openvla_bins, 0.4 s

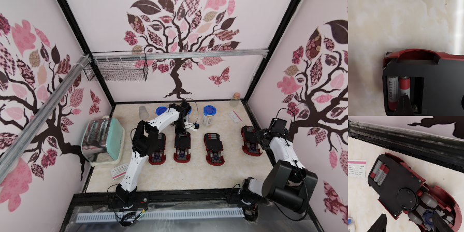R 513 137 827, 28 15 95, 37 90 -25, 55. L 57 114 938, 20 61 77, -7 79 -61, 0. Camera 860, -3 -65 -76

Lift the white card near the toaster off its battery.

128 128 128 128 128 128 153 95 145 95 132 120 105 58
